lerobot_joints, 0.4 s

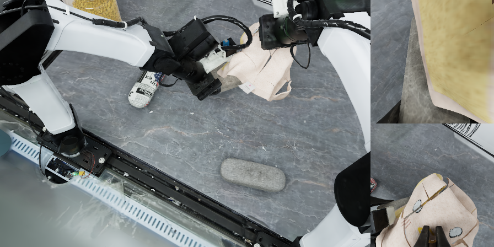R joints 32 106 101 -51 -3 -3, 397 -34 226, 46 35 -82, 61 -80 1, 9. L joints -38 93 52 -14 -1 -2, 315 62 80, 47 -34 -82, -59 -81 0, 69. Camera -91 -71 713, 38 19 -91, 47 -88 1
{"right_j1.pos": 32.3, "right_j2.pos": 105.8, "right_j3.pos": 101.3, "right_j4.pos": -50.7, "right_j5.pos": -2.6, "right_j6.pos": -3.3, "right_grip.pos": 10, "left_j1.pos": -38.3, "left_j2.pos": 92.8, "left_j3.pos": 51.9, "left_j4.pos": -14.0, "left_j5.pos": -1.3, "left_j6.pos": -1.8, "left_grip.pos": 74}

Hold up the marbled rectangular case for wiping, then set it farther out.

{"right_j1.pos": 31.1, "right_j2.pos": 115.2, "right_j3.pos": 112.1, "right_j4.pos": -53.2, "right_j5.pos": -7.0, "right_j6.pos": -9.7, "right_grip.pos": 0, "left_j1.pos": -36.0, "left_j2.pos": 96.3, "left_j3.pos": 49.9, "left_j4.pos": -10.5, "left_j5.pos": -10.7, "left_j6.pos": -15.1, "left_grip.pos": 30}
